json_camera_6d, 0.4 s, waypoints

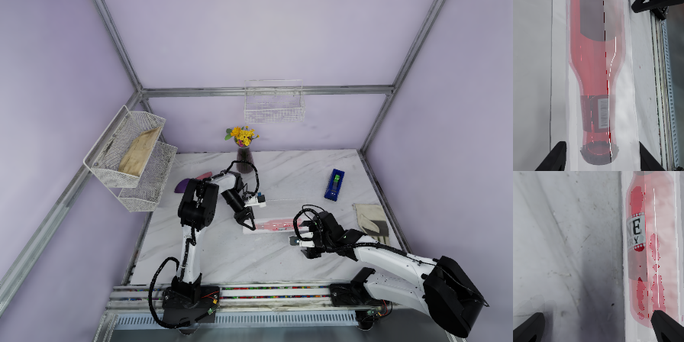R 190 276 863, -45 24 86, -5 -97 25, 92. L -16 232 909, 58 81 12, 0 15 -99, 54. Camera 888, -1 -65 -76
{"right": {"position": [0.190, 0.276, 0.863], "rotation": [-0.893, -0.065, -0.445, -0.052, -0.968, 0.247], "gripper": 0.092}, "left": {"position": [-0.016, 0.232, 0.909], "rotation": [0.816, -0.572, -0.085, 0.000, 0.147, -0.989], "gripper": 0.054}}

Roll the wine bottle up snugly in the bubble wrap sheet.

{"right": {"position": [0.176, 0.251, 0.858], "rotation": [-0.855, -0.051, -0.516, -0.021, -0.991, 0.133], "gripper": 0.092}, "left": {"position": [-0.018, 0.246, 0.901], "rotation": [0.839, -0.544, -0.029, 0.000, 0.052, -0.999], "gripper": 0.044}}
